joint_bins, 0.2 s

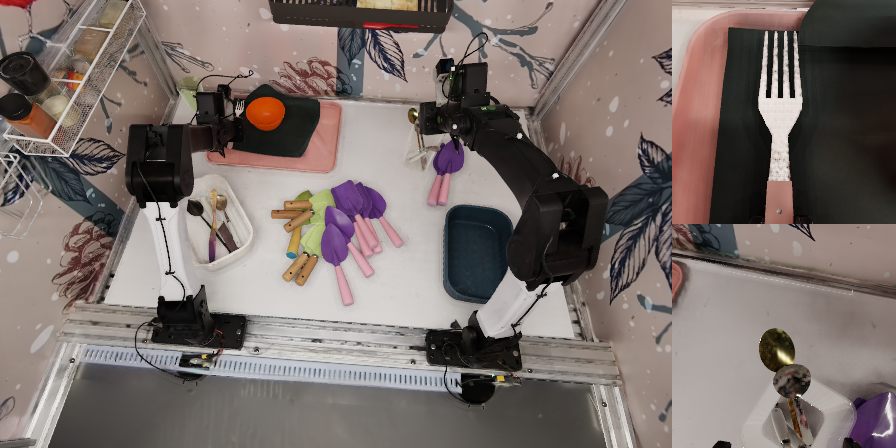R joints 13 102 86 -26 0 0, 496 -192 211, 71 16 -68, 22 -98 0, 48. L joints 5 132 86 5 4 2, 588 344 26, 74 1 -67, 2 -100 0, 12. Camera -131 -3 843, 45 2 -89, 7 -100 1

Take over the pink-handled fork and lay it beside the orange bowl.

127 128 126 131 127 126 143 128 131 131 128 128 128 0
